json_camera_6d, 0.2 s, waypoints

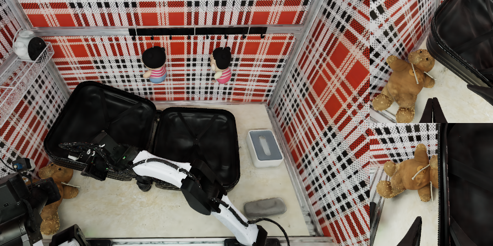R -364 171 772, -84 31 45, 7 -76 65, 35. L -437 192 656, -33 -15 93, 91 -33 27, 0. Camera 885, -1 -64 -77
{"right": {"position": [-0.364, 0.171, 0.772], "rotation": [-0.537, -0.573, -0.619, 0.065, -0.760, 0.647], "gripper": 0.035}, "left": {"position": [-0.437, 0.192, 0.656], "rotation": [-0.267, -0.932, -0.246, 0.906, -0.330, 0.266], "gripper": 0.000}}

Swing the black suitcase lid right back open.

{"right": {"position": [-0.351, 0.152, 0.766], "rotation": [-0.542, -0.557, -0.629, 0.093, -0.784, 0.614], "gripper": 0.036}, "left": {"position": [-0.438, 0.192, 0.656], "rotation": [-0.265, -0.932, -0.247, 0.906, -0.328, 0.267], "gripper": 0.000}}
